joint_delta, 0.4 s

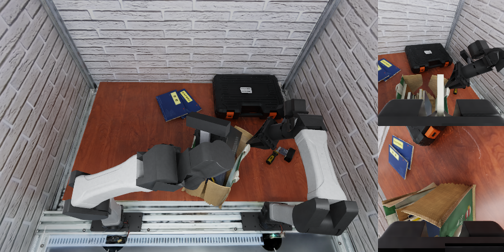R joints -5 76 77 -71 -29 35, 244 -220 232, 34 45 -83, -47 -68 -56, 11. L joints -84 97 128 -66 -45 -41, 136 -74 411, 76 -51 -41, -45 -86 23, 9. Camera -118 25 928, 54 -1 -84, -1 -100 1

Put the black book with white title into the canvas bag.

R500500500500500500489 L580547442513652469491
